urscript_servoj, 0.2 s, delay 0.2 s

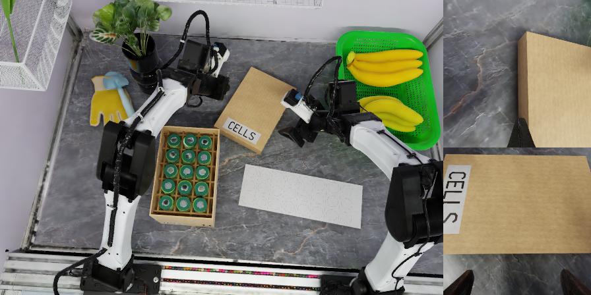R joints 11 116 75 -17 -34 -43, 445 -123 54, 33 63 -71, 89 -45 1, 88. L joints -18 135 110 -30 24 -4, 536 66 60, 37 -54 -76, -43 -82 38, 0. Camera 43 53 901, 34 2 -94, 6 -100 0
servoj([0.1993, 2.0284, 1.3059, -0.3043, -0.5931, -0.7462]) # right
rq_move(9) # right
servoj([-0.3079, 2.3639, 1.9227, -0.5151, 0.4149, -0.0739]) # left
rq_move(255) # left

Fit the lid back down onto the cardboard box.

servoj([0.2068, 2.0959, 1.2665, -0.1945, -0.5904, -0.7270]) # right
rq_move(7) # right
servoj([-0.3001, 2.3959, 1.8312, -0.4078, 0.4697, -0.1213]) # left
